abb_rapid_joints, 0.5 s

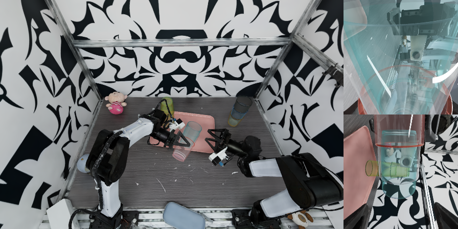R joints 9 92 21 70 -51 -97, 321 -122 166, 50 86 -1, -9 6 99, 89. L joints -25 113 79 -48 74 -1, 273 -2 153, -37 -88 -28, -22 -21 95, 80. Camera -52 64 802, 62 -1 -78, -1 -100 0
T_ROB_R: MoveAbsJ [9.4,92.4,20.9,70.4,-50.8,-97.0], vmax, fine, tool0;
T_ROB_R: g_MoveTo 88.8;
T_ROB_L: MoveAbsJ [-25.5,112.6,79.2,-48.0,73.8,-1.1], vmax, fine, tool0;
T_ROB_L: g_MoveTo 80.2;

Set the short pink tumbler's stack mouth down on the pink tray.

T_ROB_R: MoveAbsJ [11.0,94.6,22.6,70.9,-49.6,-96.0], vmax, fine, tool0;
T_ROB_R: g_MoveTo 90.0;
T_ROB_L: MoveAbsJ [-25.6,112.7,79.0,-48.2,73.6,-1.2], vmax, fine, tool0;
T_ROB_L: g_MoveTo 39.2;
